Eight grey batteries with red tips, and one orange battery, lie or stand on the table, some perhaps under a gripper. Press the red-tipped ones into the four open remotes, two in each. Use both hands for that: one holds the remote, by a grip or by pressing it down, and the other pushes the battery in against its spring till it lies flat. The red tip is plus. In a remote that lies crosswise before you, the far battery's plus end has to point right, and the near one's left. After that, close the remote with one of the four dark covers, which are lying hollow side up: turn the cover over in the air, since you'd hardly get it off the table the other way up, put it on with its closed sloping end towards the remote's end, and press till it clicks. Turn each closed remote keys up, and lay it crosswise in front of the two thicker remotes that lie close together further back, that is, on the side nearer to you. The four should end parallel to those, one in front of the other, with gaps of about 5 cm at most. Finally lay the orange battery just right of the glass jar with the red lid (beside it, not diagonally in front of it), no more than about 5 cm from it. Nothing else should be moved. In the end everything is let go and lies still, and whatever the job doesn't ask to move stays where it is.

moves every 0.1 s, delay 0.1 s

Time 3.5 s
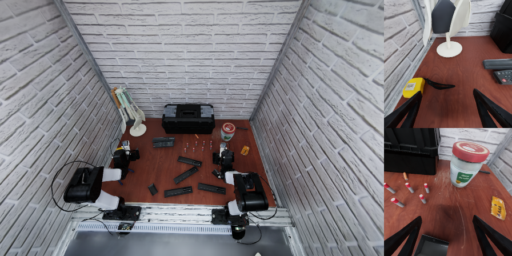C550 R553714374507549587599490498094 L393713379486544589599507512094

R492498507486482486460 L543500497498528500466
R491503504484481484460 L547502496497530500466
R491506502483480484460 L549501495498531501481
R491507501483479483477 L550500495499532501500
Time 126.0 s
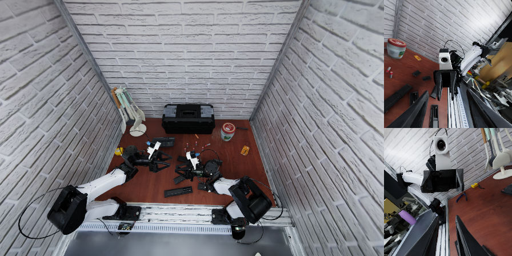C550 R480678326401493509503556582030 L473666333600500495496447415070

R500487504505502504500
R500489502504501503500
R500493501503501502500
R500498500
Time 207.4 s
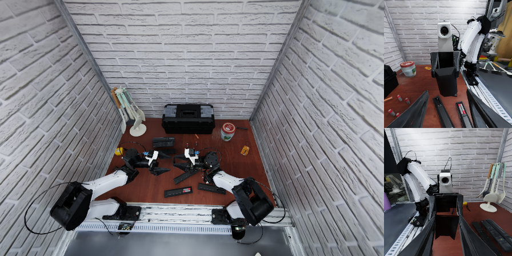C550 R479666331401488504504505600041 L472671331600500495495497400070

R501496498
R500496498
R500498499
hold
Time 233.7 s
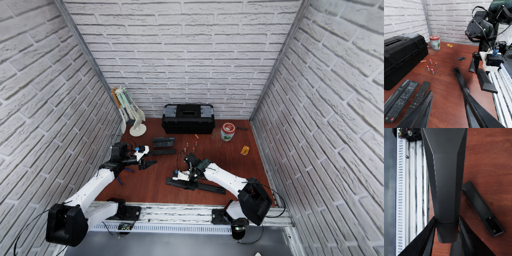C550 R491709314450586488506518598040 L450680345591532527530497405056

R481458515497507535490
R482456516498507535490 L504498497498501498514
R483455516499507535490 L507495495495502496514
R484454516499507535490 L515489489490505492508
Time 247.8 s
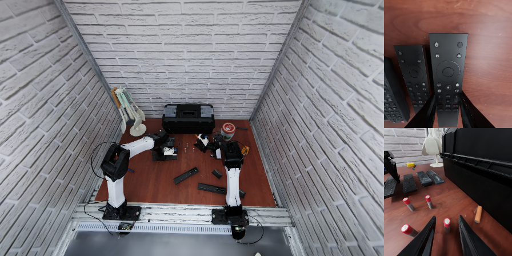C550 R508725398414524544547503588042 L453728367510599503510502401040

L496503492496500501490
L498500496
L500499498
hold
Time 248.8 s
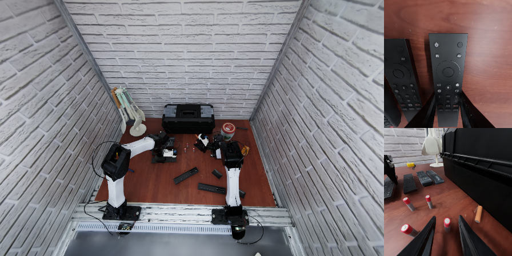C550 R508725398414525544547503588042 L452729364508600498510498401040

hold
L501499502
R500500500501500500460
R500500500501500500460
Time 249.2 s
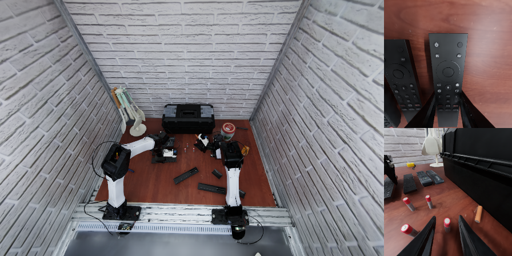C550 R508725398414525544547503588031 L452729364508600498510497401040

R500500500501500500480 L501499502
R500499500501500500491 L501499502
R500500500501500500491 L501499502
R500500500500500500491
R500497500 L501502501
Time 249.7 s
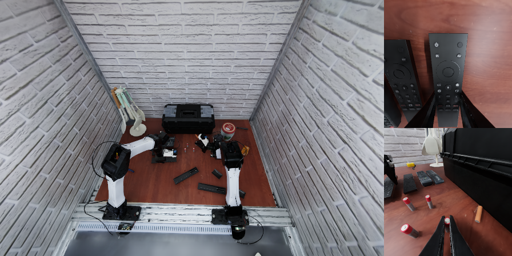C550 R508725398414524544547503588009 L452729364509600498510498401040

R500495500 L500506501
R500487500 L500506501501500501515
R500478499 L500505501501500500515
R499466494500498497491 L499503500501500500512
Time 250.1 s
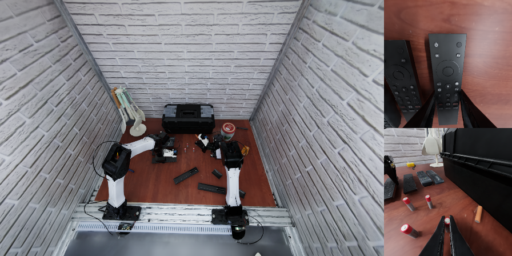C550 R508725398414525544547503588009 L452730364509600498510498401048

R498455490501496494491 L499503500
R496453482503492490491 L499500499
R494462476503489487491 L498497499
R494475470501487484491 L498488499
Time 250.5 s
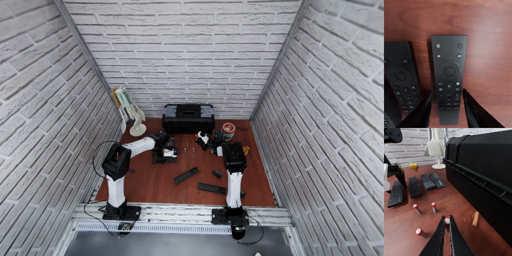C550 R508715396414529542544500590009 L452730365509600499510498401055

R494484466499487483491 L498480498
R495486464499487482491 L500466496501499499505
R496485465500487482491 L502454493502498497505
R498487473500490486491 L502458493502498496500
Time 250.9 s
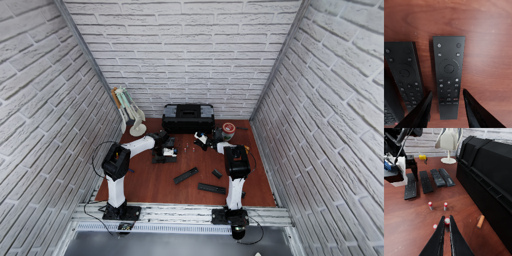C550 R505710388415542531532494595009 L452726365509600499510498401058

R499487472500490486491 L508467484503495490500
R499488469500489485491 L513481475504493485500
R498486466501488483491 L517492466504491480500
R497482465502487482491 L523495468507489477500
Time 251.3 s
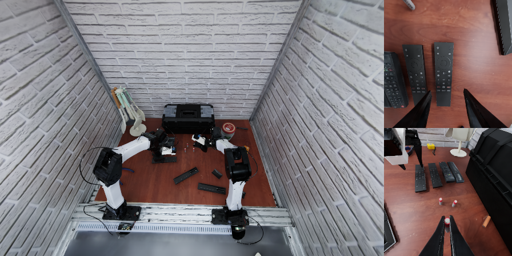C550 R504709381419555521519491598009 L453718357518598501514499401059

R498484464502486482491 L528496474509488474500
R500488464502486481491 L531495479511487472500
R501492463501487481491 L532494481511487471500
R502494462501487481491 L533492483511487470500
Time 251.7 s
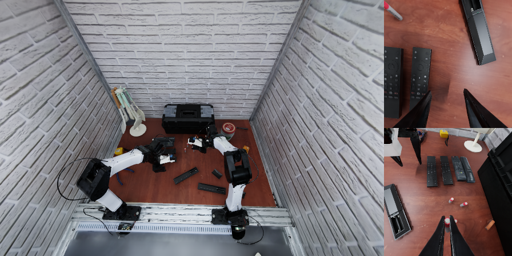C550 R502707374427567513506487599009 L457720346535593508523500403059

R502495462501487481491 L533491485512487470500
R502495464501487482491 L533489485512487469500
R503497465501487482491 L533487485512486469500
R503498466501487482491 L533485486513486468500
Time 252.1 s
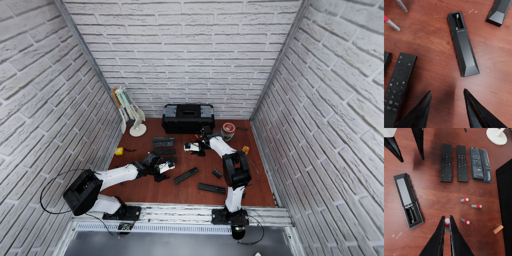C550 R501709365438578505490486599009 L463723336554582519533500406059

R504500466502487481491 L532483488513485468500
R504500466502487481491 L530483491514484468500
R505502466502487482491 L525485500513485472500
R506505466502488482491 L521489507511486476500
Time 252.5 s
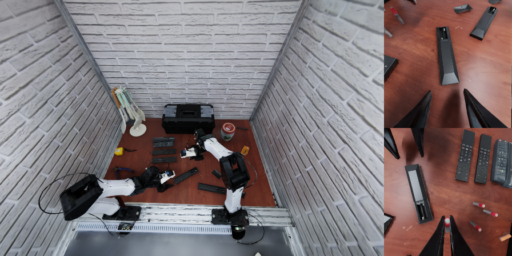C550 R499712357452588498475488596009 L470727325568568528540497408059

R507509465501488481491 L515488515510488481500
R509511465500489481491 L512485516509491484500
R510507472499492486491 L508481514508493487500
R512507477499494488491 L505487511507495490500
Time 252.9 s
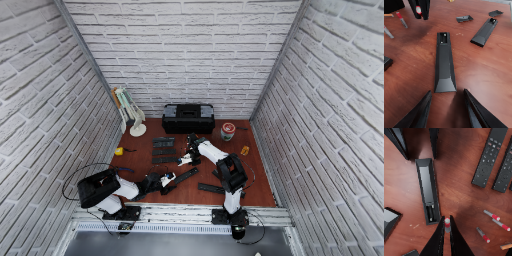C550 R497716349467594496461491592009 L473729325573559535546496411059

R513508479499495489491 L502492508506496493500
R511508479499494490491 L500498506504497495500
R509505482498495492491 L500495505504497495500
R509504485498497494491 L500493505504497495500
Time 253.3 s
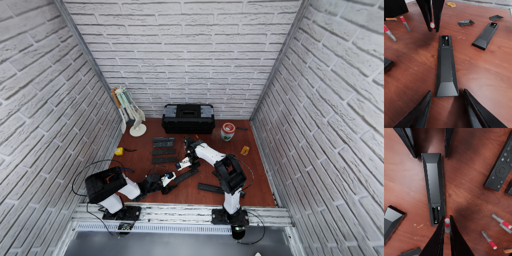C550 R497720345476597495456493589009 L475730327575555537547496412059

R509506487498498495491 L499495504504497496500
R509508486497498495491 L498497504504497496500
R508509486498497495491 L498499504503497497500
R507508488498498496491 L497498503502497497500
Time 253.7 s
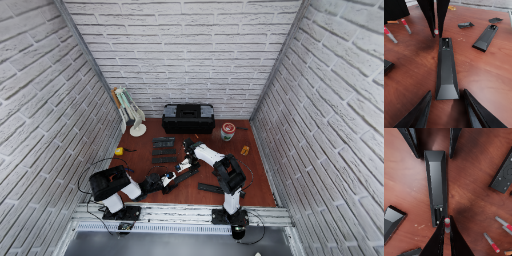C550 R498721344478597496455494589009 L475730327576553538547497412059

R508510489497498496491 L495498502502497498500
R508507490497499497491 L495498501502497499500
R508506491497499497491 L495499501502497499500
R508504490497499497491 L495499502501497499500
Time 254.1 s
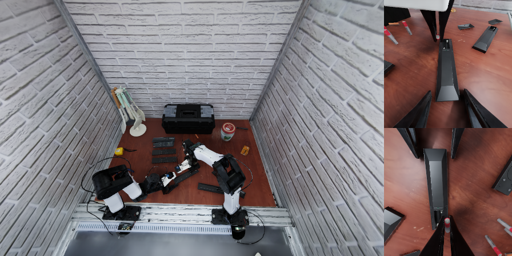C550 R498723344479598496454493589009 L475730327576552539547497412059

R508503490497499497491 L496498501501497499500
R509503489496499497491 L497498501
R509503489496499497491 L498498501
R508502490497499497491
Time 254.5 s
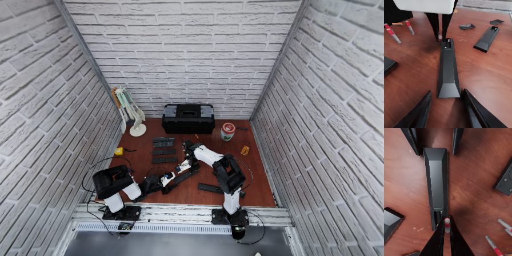C550 R498723344479598496454494588009 L474730328576551540549497413059

R506500492497499497491
R504499495
R502498497
R500498500
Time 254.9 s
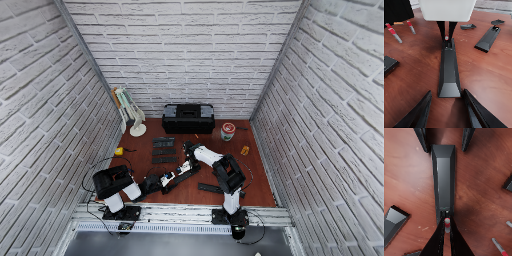C550 R500724341482598493453498588009 L474730328575551541549497413059

R499498501
R499498502 L501499500
R498498502
R498498502
R498498502
R498498502
R498498502
R499498502
R499498502
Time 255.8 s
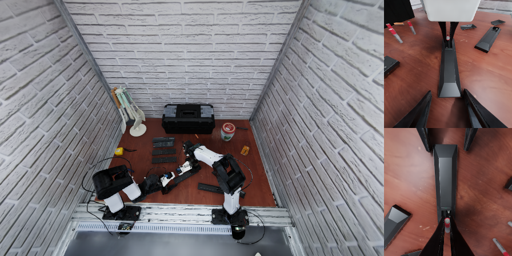C550 R500724341482598492453498588009 L474730328575551541549497413059

hold
hold
hold
hold
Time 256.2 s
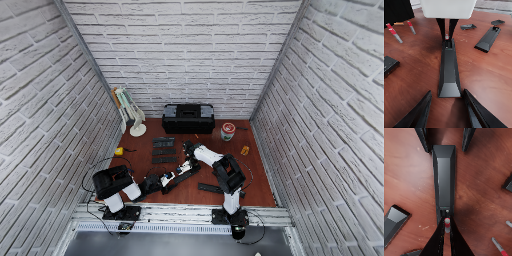C550 R500724341482598493453498588009 L474730328575551541549497413059

hold
L502500500
L503501500
L504501500
L504502500
L503501501
L502501502
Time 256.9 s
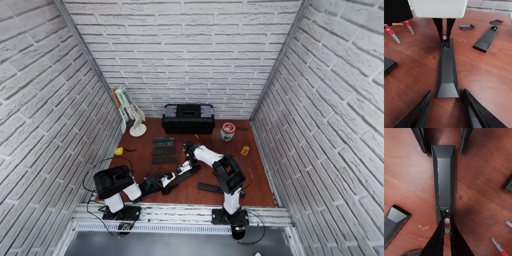C550 R500724341482598493453498588009 L475730327576551541548498413059

L501502502
L501504502
L501504502
L501503502
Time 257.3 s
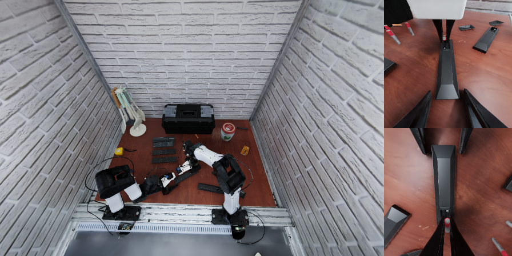C550 R500724341482598493453498588009 L475730327576550541549498413059

L500503501499500501470
L499504500499500502471
L499504500499500502484
L499504500499500502491
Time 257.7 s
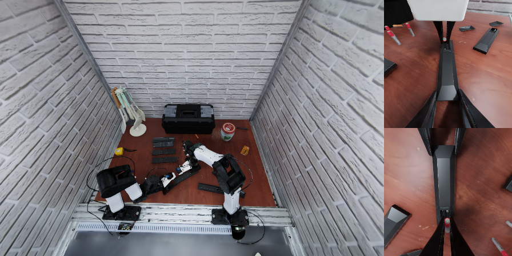C550 R500724341482598493453498588009 L475730327576549541549498413040

L499504500499500502491
L499504500499500502491
L498502499
L498500499
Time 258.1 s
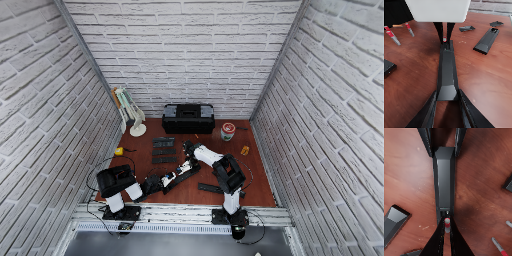C550 R500724341482598493453498588009 L476730328576550541549498413040

L497500499
L497500499
L497501499
L498501499
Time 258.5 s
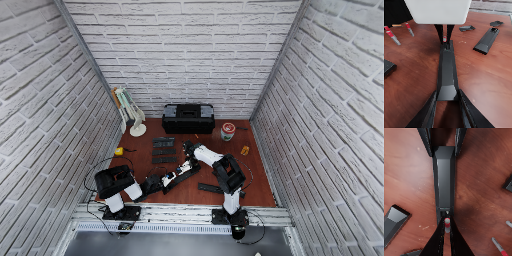C550 R500724341482598493453498588009 L476729328576550541549498413040

L498501499
L498501499
L498501499
L498501499
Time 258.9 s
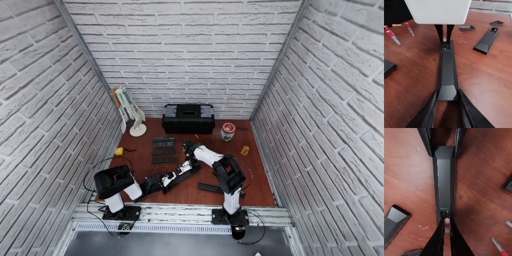C550 R500724341482598493453498588009 L476729328576551541549498413040

L498501499
L498501499
L499501499
hold
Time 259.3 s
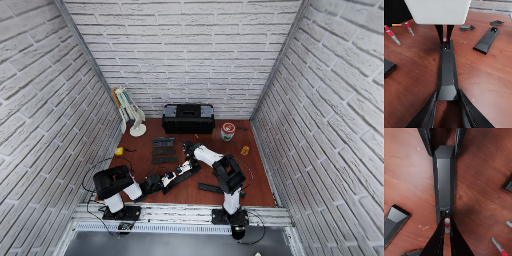C550 R500724341482598493453498588009 L476729328576551541549497413040

hold
R501500497499500505491
R502500494497500510491
R501500493497499510491
R499500495498500508491
R495500497499499506491
R495501497499499505491
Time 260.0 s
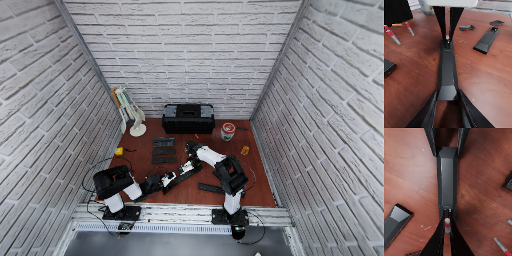C550 R501723341477597491453497588009 L476729327576551541549497413040

R497502497499499504491
R498502497499500503491
R499506496498500501491
R500510497497500500491
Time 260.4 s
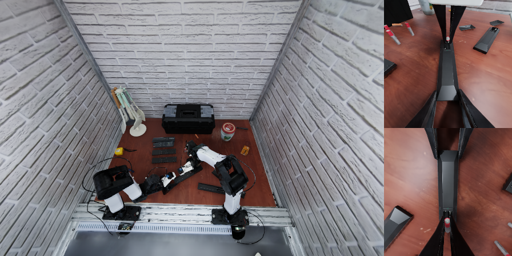C550 R500724340474596490452496588009 L475729327576551541549497413040

R501511497497501499491
R502513497496501498491
R503512497496501498491
R502511497496501498491
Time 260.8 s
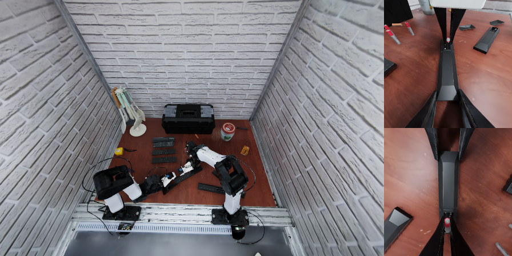C550 R500724339474596490452496588009 L475729327576551541549497413040

R502511498496501498514
R502511497496500498511
R502511497496500498509
R502510498497500498500
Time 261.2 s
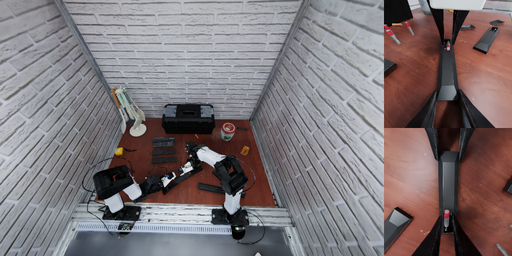C550 R500725339474596489452497588020 L475730327576551541549497413040

R502508498497501498500
R501504499
R495499497498500502500
R490496496497500505500
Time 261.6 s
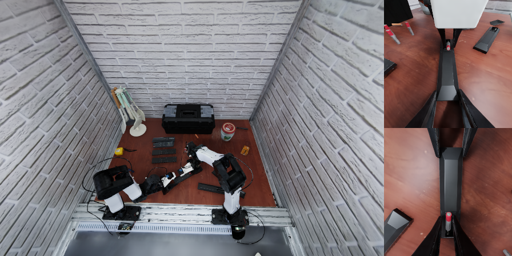C550 R501727339475596487452500588020 L475730327576551541549497413040

R487495494496500507500
R486494494496500507500
R486494495496500506500
R486494495497500506500
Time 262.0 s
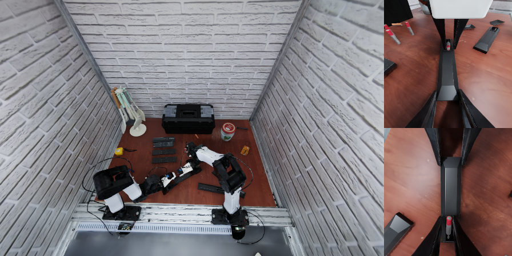C550 R498726337470594483452500588020 L475730327576551541549497413040

R487494496497501506500
R488494497498501505500
R490496498499501504500
R492498499
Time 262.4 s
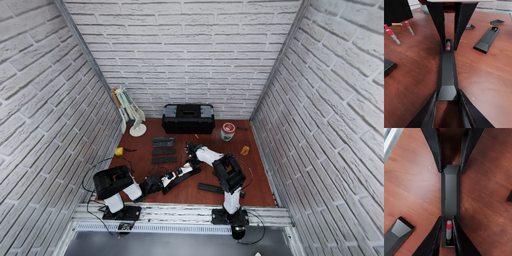C550 R496725336466592481452501588020 L475730327576551541549497413040

R493499499
R494499499
R495500498
R496500498
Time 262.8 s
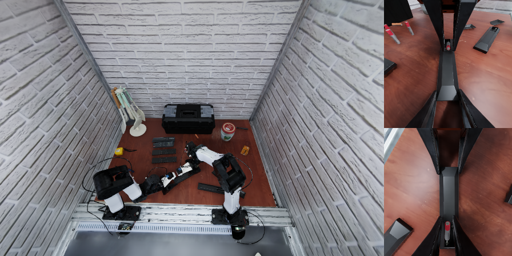C550 R496725337464591481453500588020 L475730327576551541549497413040

R496500498
R496500498
R497500498
hold
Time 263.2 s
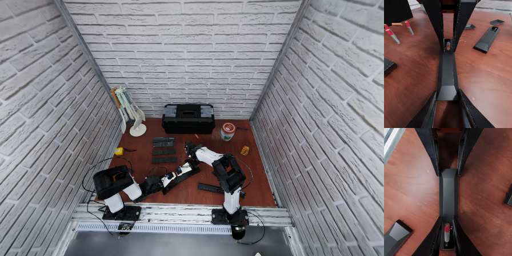C550 R495725336464591481453500588020 L475730327576551541549497413040

hold
hold
hold
R501501500500500500486
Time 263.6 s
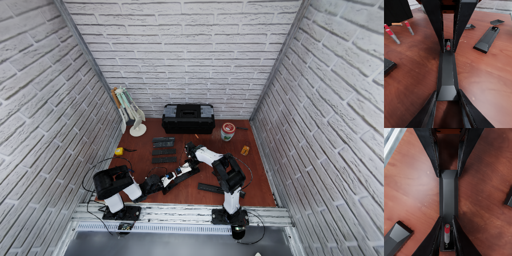C550 R494725336464591481453500588020 L475730327576551541549497413040

R501502500500500500486
R502503501500500500494
R503504501
R508504503
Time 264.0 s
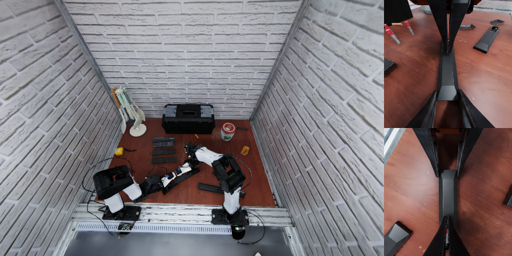C550 R494725336464591481453500588003 L475730327575551541549497413040

R513503505
R516503507
R518503508
R518504507
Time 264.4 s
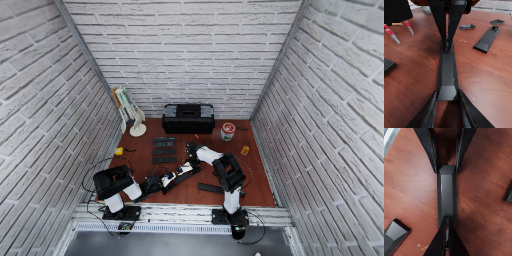C550 R496726338463591482454499589003 L475730327575551541549498413040

R518505506
R517506504500498497500
R516507502501499494500
R515510499500498492500
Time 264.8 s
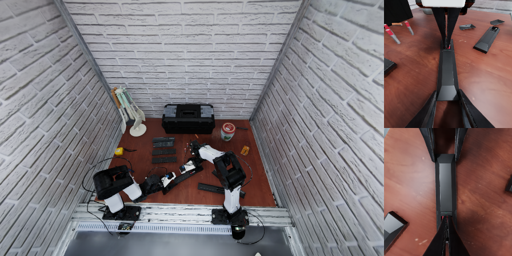C550 R500727340463591482454499589003 L475730327575551541549498413040

R518514498500499491500
R503505493499498496500
R488495489499498501500
R491490490
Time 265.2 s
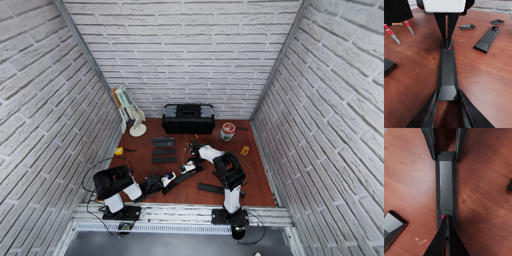C550 R500728340464591481454500589003 L475730327575551541549498413040

R494485492
R504484501
R512484509
R510489510
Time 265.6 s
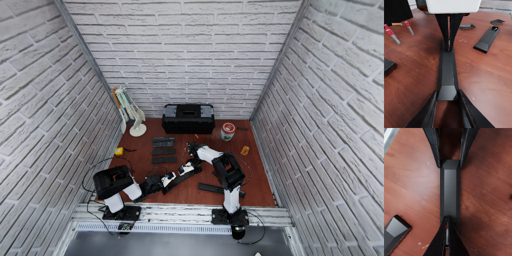C550 R498727338464591479452502588003 L475730327575551541549498413040

R508497508
R504503502
R502506501
R506511500501498498500
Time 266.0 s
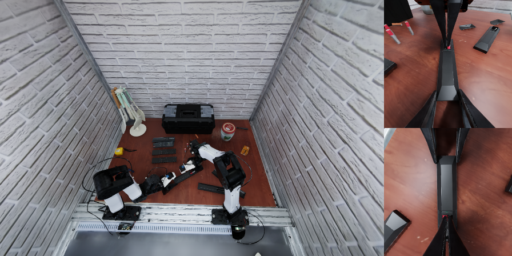C550 R500726340464591480454501589003 L475730327575551541549498413040

R510515499500499496500
R519521497499499491500
R527527496499499486500
R520516498501499490500
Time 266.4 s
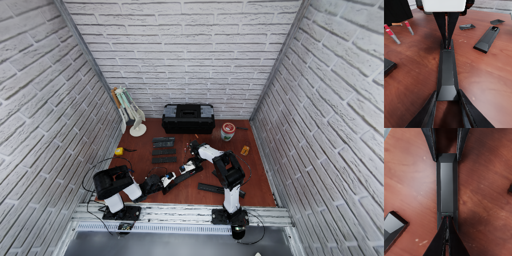C550 R500728340464591480453501588003 L475730327575551541549498413040

R513504500502499495500
R506494502503499499500
R500484504505499502500
R510476507503499501523
R519468510501499500523
R519470510500499500513
R514477506
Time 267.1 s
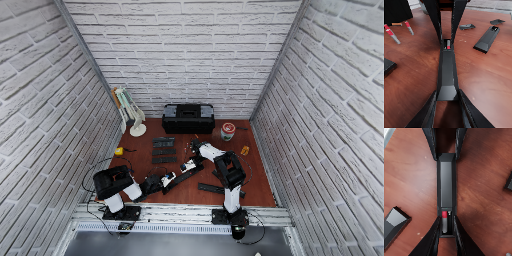C550 R502725342463591480454501589025 L475730327575551541549498413040

R508485497
R505488496
R503488498
R503488500503498500500
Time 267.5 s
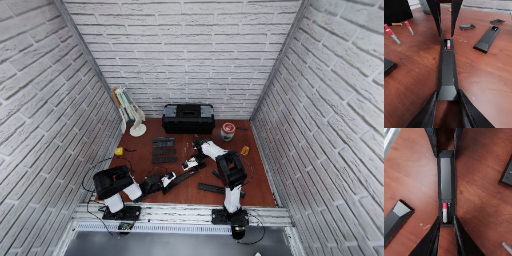C550 R504723343464591479454503589025 L475730327575551541549498413040

R502489501503498500500
R501492502
R501497502
hold
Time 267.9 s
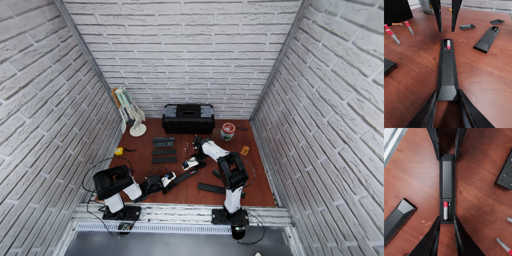C550 R504720343463591480452500588025 L475730327575551541549498413040

hold
R501502501
R501501501
R501501501
hold
